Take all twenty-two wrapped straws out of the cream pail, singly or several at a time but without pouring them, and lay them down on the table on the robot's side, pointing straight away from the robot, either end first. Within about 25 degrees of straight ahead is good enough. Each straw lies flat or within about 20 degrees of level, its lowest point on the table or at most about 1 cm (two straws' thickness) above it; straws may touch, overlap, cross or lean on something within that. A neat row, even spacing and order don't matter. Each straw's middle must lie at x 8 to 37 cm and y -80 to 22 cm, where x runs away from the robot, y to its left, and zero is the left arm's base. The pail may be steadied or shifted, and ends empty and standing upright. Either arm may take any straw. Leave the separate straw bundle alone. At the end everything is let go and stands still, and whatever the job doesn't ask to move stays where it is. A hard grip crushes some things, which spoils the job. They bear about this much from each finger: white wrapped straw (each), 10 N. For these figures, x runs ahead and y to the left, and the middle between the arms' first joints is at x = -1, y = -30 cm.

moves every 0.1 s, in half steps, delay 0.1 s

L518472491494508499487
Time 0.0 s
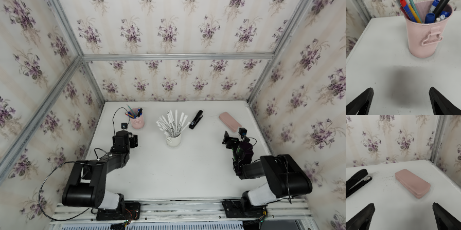C549 R590689378512517598599505487084 L431697379480553582598514514084

L536442485490518500487
L564396475485532496472
L581362472480540497478
L592366456472546499467
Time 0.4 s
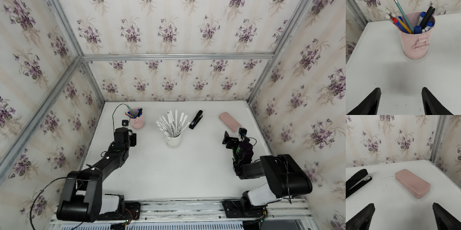C549 R590689378512517598599505487084 L436685378487554583599513506056

L596388441460550500478
L601424425452550503478
L608440417451548501488
L621460407454548502494
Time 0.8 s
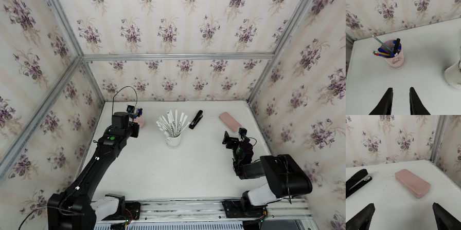C549 R590689378512517598599505487084 L452660375508561579598511482021

L623472408457544502500
L623482411458540504500
L618480414462536503500
L596480428468528501500
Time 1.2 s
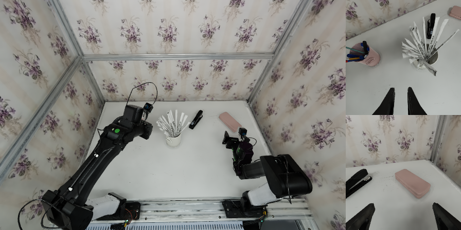C549 R590689378512517598599505487084 L474651364526572564589507455018

L576482438473522500500
L539492458480510503500
L512498473487502502500
L497502482491498502500
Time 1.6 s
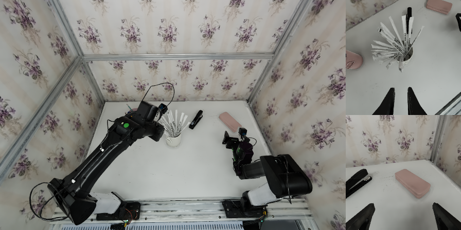C549 R590689378512517598599505487084 L487648356533579552582503443018

L494498489
L497496492
L498494494
L499492496
